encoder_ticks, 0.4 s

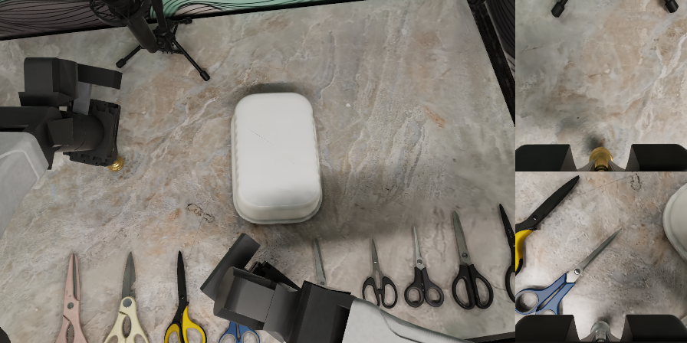R joints 63 94 61 -39 7 17, 147 -31 42, 25 21 -94, 71 -71 3, 10. L joints -8 117 91 -40 6 10, 441 229 52, 39 -16 -90, -35 -94 1, 13. Camera 139 6 735, 33 -5 -94, -14 -99 0
2768,3115,2739,1602,2131,2239,10,1952,3375,3084,1594,2115,2165,13

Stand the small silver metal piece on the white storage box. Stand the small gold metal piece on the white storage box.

2720,3025,2816,1447,2157,2320,0,1885,3345,3184,1481,2096,2129,0
